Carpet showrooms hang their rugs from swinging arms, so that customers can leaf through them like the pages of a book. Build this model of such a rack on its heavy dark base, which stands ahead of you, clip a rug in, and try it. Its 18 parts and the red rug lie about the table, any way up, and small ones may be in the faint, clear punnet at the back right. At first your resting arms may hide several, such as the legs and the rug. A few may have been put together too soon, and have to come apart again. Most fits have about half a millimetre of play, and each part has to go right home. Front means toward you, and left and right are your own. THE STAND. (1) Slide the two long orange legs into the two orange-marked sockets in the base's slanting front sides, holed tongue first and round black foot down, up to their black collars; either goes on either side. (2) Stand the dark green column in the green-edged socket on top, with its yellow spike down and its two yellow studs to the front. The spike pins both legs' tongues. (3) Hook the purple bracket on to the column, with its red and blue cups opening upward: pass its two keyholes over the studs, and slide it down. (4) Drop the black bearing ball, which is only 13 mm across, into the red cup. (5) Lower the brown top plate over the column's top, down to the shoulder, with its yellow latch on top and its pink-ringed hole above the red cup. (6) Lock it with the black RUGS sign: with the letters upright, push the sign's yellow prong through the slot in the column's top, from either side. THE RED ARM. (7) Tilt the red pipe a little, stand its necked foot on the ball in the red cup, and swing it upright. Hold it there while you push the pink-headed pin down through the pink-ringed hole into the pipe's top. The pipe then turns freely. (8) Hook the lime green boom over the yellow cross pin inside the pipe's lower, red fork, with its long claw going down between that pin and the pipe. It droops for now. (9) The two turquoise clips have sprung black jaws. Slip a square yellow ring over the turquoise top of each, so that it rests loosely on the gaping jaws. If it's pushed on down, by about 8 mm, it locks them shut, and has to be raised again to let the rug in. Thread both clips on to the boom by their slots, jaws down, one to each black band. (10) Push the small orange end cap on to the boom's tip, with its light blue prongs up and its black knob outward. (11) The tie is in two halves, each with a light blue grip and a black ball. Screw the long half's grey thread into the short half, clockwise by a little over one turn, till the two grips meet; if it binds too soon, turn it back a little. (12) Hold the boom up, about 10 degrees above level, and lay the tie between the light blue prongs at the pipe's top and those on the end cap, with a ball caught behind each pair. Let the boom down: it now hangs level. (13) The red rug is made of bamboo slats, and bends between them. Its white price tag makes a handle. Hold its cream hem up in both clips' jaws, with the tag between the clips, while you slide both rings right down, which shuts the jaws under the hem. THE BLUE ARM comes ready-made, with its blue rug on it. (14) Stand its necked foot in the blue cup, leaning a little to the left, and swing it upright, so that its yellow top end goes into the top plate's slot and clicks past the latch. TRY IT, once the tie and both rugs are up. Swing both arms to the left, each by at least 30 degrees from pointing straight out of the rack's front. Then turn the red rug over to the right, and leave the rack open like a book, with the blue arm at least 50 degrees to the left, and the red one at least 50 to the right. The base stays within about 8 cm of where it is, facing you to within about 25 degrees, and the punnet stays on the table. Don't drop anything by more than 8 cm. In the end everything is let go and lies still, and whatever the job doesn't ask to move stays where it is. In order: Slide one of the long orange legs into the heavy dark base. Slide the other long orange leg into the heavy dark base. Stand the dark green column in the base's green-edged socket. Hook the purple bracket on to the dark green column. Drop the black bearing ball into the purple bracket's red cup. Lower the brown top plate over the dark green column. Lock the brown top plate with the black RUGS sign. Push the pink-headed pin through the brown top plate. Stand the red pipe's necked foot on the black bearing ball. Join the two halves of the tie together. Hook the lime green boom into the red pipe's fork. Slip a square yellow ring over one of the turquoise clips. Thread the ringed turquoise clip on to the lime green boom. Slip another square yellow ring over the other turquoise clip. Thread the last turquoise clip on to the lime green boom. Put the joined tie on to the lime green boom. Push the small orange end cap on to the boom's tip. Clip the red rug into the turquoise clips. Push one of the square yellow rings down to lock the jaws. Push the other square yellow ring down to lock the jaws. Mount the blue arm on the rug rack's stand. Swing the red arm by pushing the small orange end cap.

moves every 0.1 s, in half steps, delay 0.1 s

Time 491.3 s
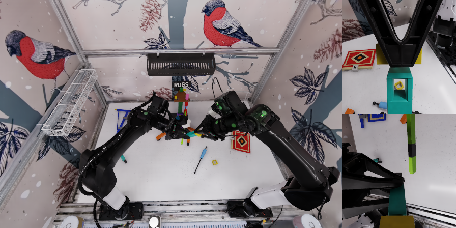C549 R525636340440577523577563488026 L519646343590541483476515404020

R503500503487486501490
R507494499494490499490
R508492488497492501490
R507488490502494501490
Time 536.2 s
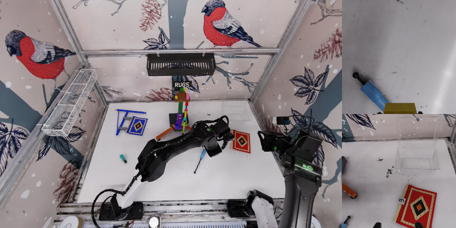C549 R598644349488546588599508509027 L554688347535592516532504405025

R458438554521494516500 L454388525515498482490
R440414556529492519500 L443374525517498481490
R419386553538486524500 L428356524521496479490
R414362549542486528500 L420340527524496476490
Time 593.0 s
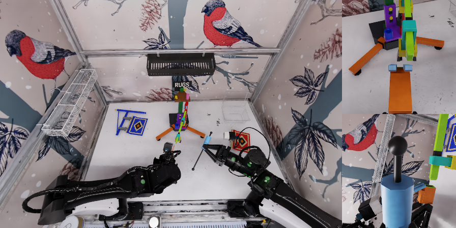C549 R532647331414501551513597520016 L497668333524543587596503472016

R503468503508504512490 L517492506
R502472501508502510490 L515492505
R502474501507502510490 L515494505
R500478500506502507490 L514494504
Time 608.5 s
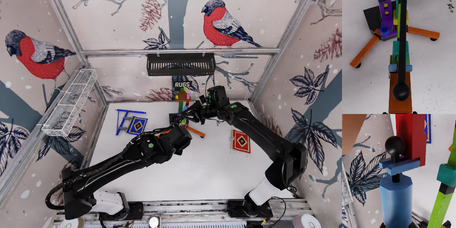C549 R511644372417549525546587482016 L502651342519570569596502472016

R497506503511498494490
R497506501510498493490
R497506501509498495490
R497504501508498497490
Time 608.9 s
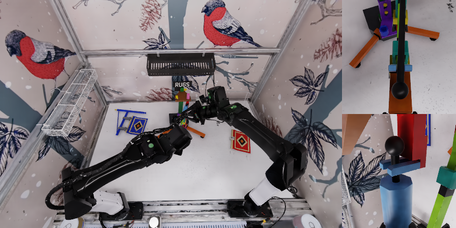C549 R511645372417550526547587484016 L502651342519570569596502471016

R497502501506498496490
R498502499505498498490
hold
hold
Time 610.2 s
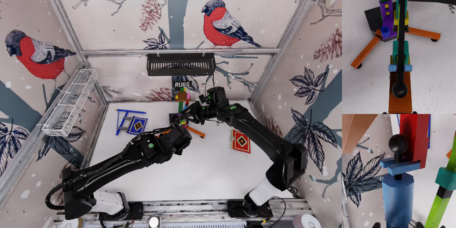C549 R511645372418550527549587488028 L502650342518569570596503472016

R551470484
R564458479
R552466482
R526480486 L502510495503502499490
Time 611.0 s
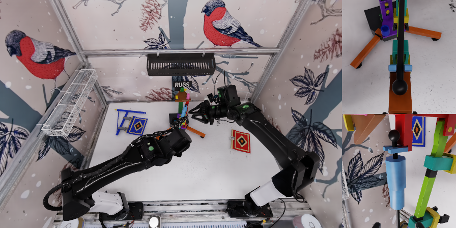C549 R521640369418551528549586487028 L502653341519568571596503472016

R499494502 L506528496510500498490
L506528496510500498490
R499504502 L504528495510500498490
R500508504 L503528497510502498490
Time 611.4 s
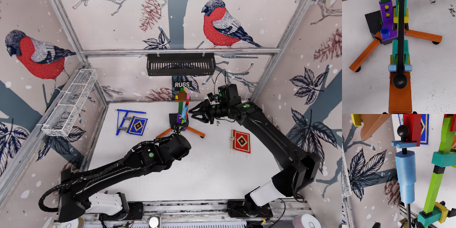C549 R520638368417550526548587488028 L502656341519563575596504472016

R500508504 L503526497508502497490
R500508504 L503520497505502498490
R501504503 L503520497504502500490
L503520499506502501490
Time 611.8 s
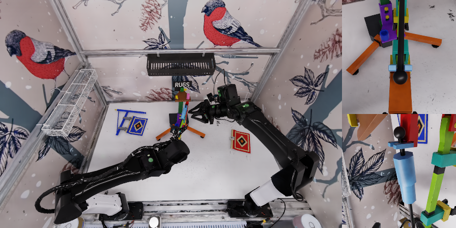C549 R520639368417550526549586487028 L502659341521559578596502473016

L503520499506502501490
L503520499506502501490
L503516499
L501512498
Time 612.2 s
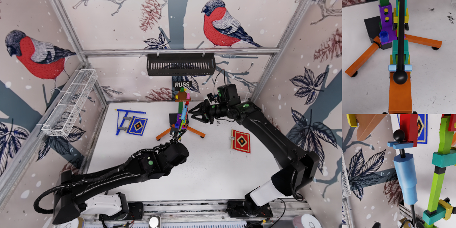C549 R520639368417550526549586487028 L502661341521556580596502473016

L501510498
L502510496
L502508496
L502510496
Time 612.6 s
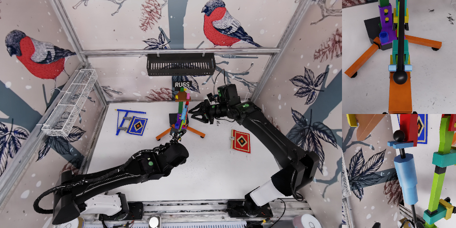C549 R520639368417550526549586487028 L502661341521555580596502473016

L501508498
L501508498
L501506498
L501506498
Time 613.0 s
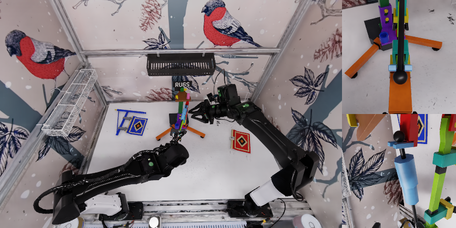C549 R520639368417550526549586487028 L502662341521555581596503473016

L501504498
L501504498
L501504498
L501504498
L501504498
L501504498
L501504498
L501504498
L501504498
L501504498
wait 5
L498502499499500502514
L498502499499500502513
L500502500499500502512
hold
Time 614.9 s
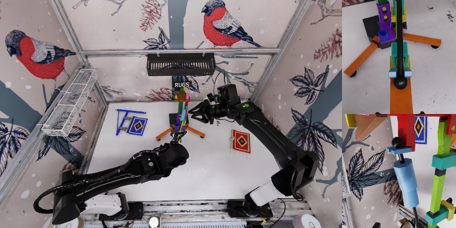C549 R520640369418550526549586487028 L502662340522556580596503472028

L496488489
L492478474
L485460456
L475440447504494495500
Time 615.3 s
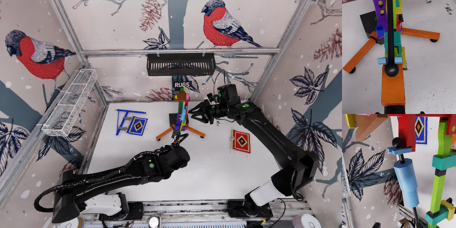C549 R520640369418550526549586487028 L503664337522558578595506469028

L474438466506490492500
L474452489506488492500
L476474505505486494500
L483480508504490495500
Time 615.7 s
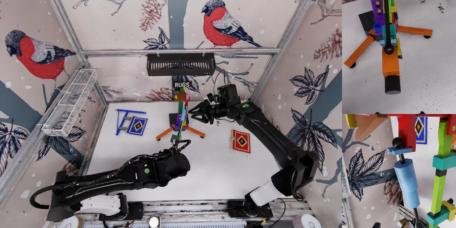C549 R520640369418550526549586487028 L502659330524558578594505467028

L487478509505490494500
L489476510505492494500
L492476507505494494500
L495480506505494494500
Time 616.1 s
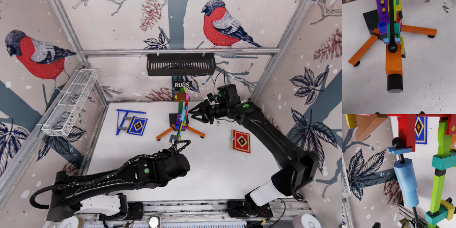C549 R520640369418550526549586487028 L500658330522558579595505469028

L498488505504496495500
L498496504
hold
hold
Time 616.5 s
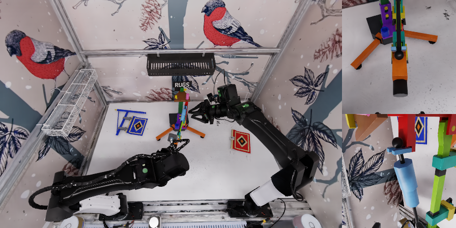C549 R520640369418550526549586487028 L500656331522556580596504471028

hold
R524518504498500490500
R548536511496500480500
R567554512491500472500
R550546505491498476500
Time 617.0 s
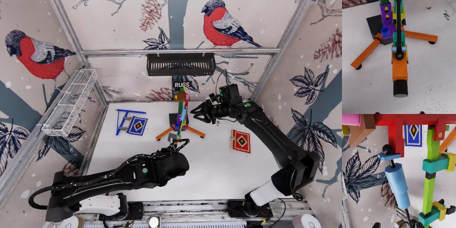C549 R525642370420554527552584486028 L500656331522555580596504472028

R549550502490494474506
R556554501491494472506
R567560506488494468500
R553550504490494474500
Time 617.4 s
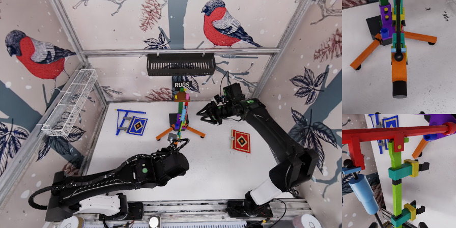C549 R534648372427564525561577482033 L500656331522555580596503472028

R553552500490492474500
R557554499489492471500
R567558502488494468500
R554546502490496474500
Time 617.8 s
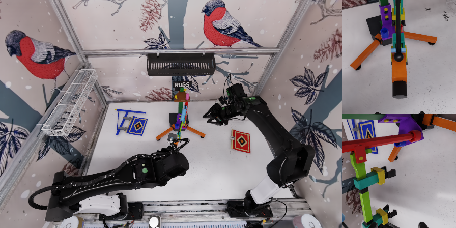C549 R543656374436573523570568480033 L500656331522555580596503472028

R555550499488494473500
R560552498486494472500
R571558503485494469500
R557548499487494475500
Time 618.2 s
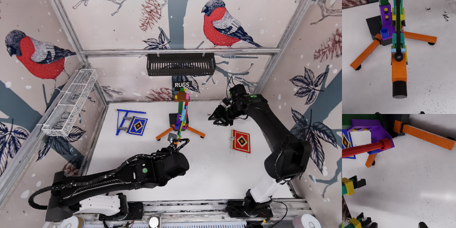C549 R552663376445581520578558478033 L500656331522555580596503472028

R556548497487494475506
R558548498486492472506
R569556503485494469500
R557546499486496474500
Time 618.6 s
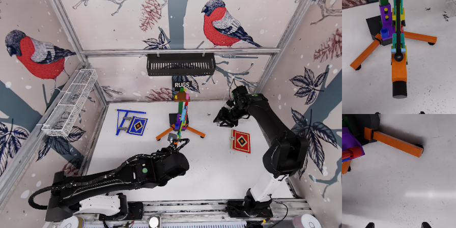C549 R561670378456588516585547476039 L500656331522555580596503472028

R559548496486496474500
R563548497486494472500
R572558502483494468500
R558548498483496475500
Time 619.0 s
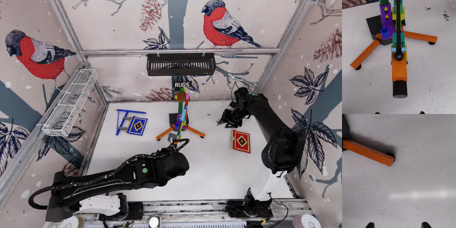C549 R571676379467593513590535474039 L500656331522555580596503472028

R558546498483494475507
R563544497486494474507
R570550501484496471500
R560544498485496476500
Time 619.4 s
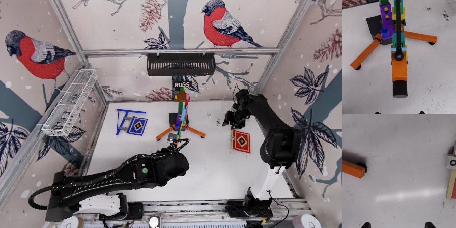C549 R580683381478597510594524474045 L500656331522555580596503472028

R550542496484496477500
R541534497488494479500
R540530498489496482500
R538526499490496484500
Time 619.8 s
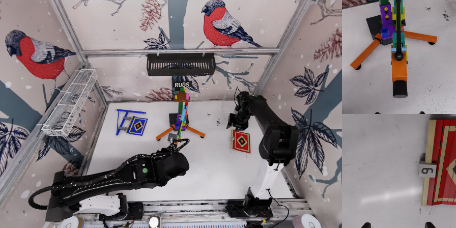C549 R587689382489599505595512473045 L500656331522555580596503472028

R532526497489496486500
R526522496490496489500
R521520496490496489500
R521518496491498491500
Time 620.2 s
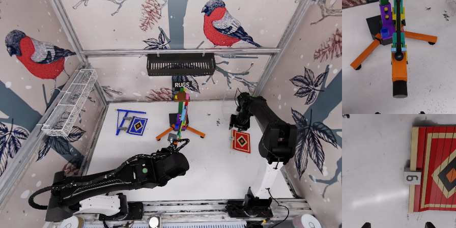C549 R591692382494600504596506473045 L500656331522555580596503472028

R521520496489498491500
R521518496489498491500
R515514496490498493500
R510510493491498496500
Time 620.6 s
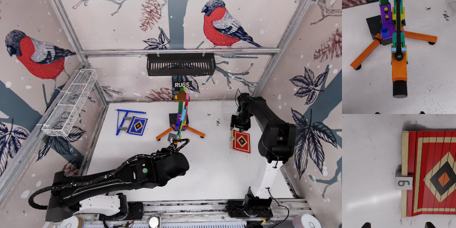C549 R594694383498600503596503473045 L500656331522555580596503472028

R506508492493498497500
R503506493492498499500
R504506491492498499500
R502506490490498498500
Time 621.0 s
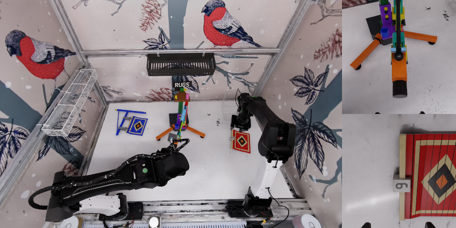C549 R594694384499600503596502473045 L500656331522555580596503472028

R504506491492498499500
R502506490492498499500
R500504489494498499500
R499500493
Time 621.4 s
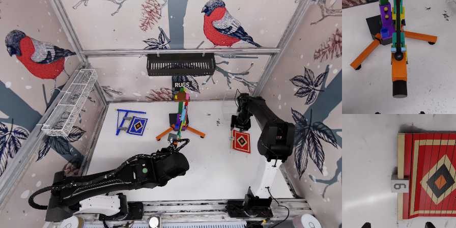C549 R595695383500600501597501474045 L500656331522555580596503472028

hold
hold
hold
hold
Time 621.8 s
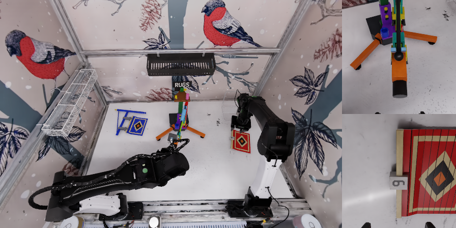C549 R595695382500600499597500474045 L500656331522555580596503472028

R499526502
R501554503
R501574503500502500500
R502580501
R503562508
R501548512506502501500
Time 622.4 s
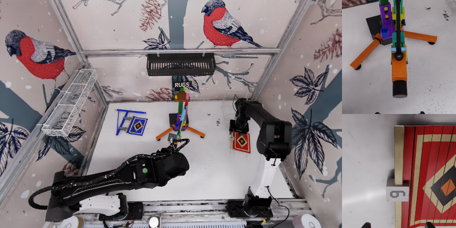C549 R595704381500600496597499475045 L500656331522555580596503472028

R503540512506502501500
R503538508
R503536503
R501526503
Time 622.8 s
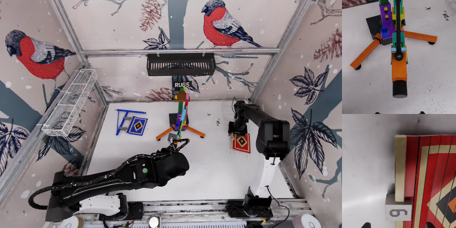C549 R595709382500600498597500474045 L500656331522555580596503472028

R500524500
R500524500
R499526497
R499524497
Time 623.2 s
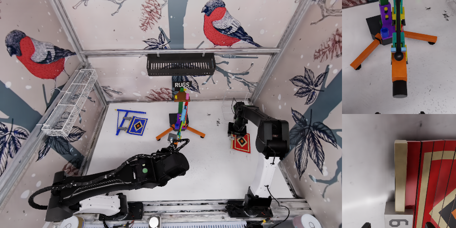C549 R595712383500600499597500474045 L500656331522555580596503472028

R499520497
R500516496
R500514496
R501512494
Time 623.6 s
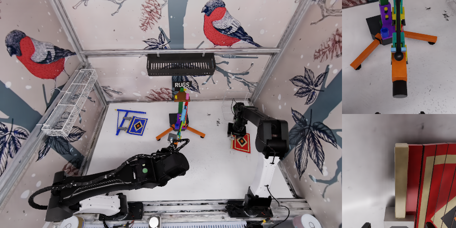C549 R595713383500600499597500474045 L500656331522555580596503472028

R500510496
R500508496499502502460
R500506496499502502460
R499502497502502501476
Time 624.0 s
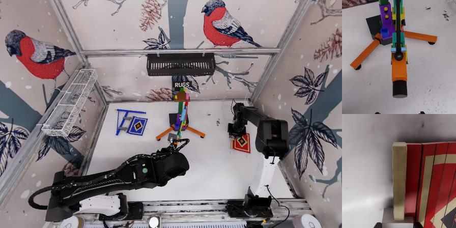C549 R595714383500600499597500474025 L500656331522555580596503472028

R499502497502502501476
R499502497499502502476
R500502496
R500502496
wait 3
R499484497 L475506487496508500500
R499464497 L450514471491516500500
R499446497 L429518459487522501500
R499446497 L450512469488518501500
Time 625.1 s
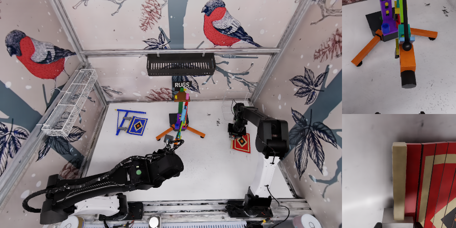C549 R595713383500600498597500474025 L495657329525557578595502468028

R499428502 L454520471489524504500
R497416501 L451532467491532505500
R497408503506500501490 L448540465492534507500
R497394501506500501490 L451528473500542500500
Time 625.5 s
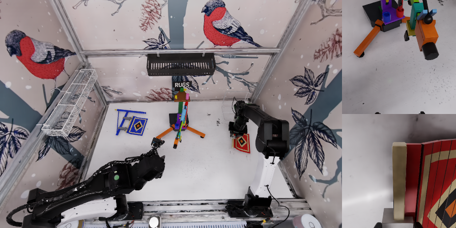C549 R595708382499600496597500474025 L484659325534559573591499459028

R497384497 L464524484507548499500
R493374490505500502490 L483530503515554500500
R491370481506500505490 L509522513522562499500
R491398476504500506490 L533500508521556496500
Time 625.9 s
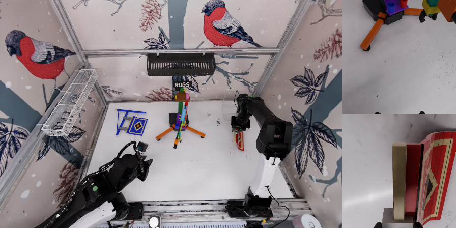C549 R596696384500600498597500474025 L472665325542558570586499450028

R478424451505500518490 L551488514527558493500
R466448430507500527490 L560478523534558489500
R462460424508500532490 L546482534534546489500
R453458433516498538490 L550484545537544490500
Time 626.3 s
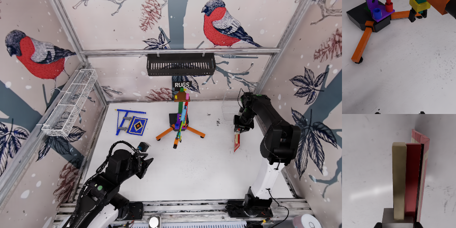C549 R593688375492600497596507472025 L473669329554552566576503435028

R446462445522498543490 L556478551542546490500
R450468455522496538490 L550476549539538491500
R444466455523496541490 L550472560545536492500
R438464457526496545490 L556466567552536491500
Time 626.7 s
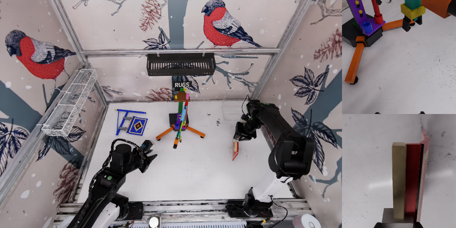C549 R588687363475597501593524471025 L478673337564546561565510425028

R445466466524496539490 L547466561547530493500
R440460468522496543490 L548466563550528492500
R434460472525496546490 L549460570556528492500
R442464478521496540490 L542458558552524493500
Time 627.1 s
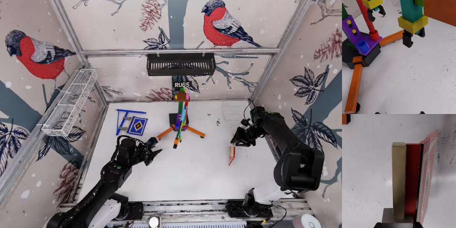C549 R581686355459591507587542472025 L484675346572538558555520419028

R432458476523496546490 L529456537541518492500
R423454481525496551490 L518452515532512492500
R410456481527498558490 L513452506526510492500
R399452490525498562490 L511468500516508494500
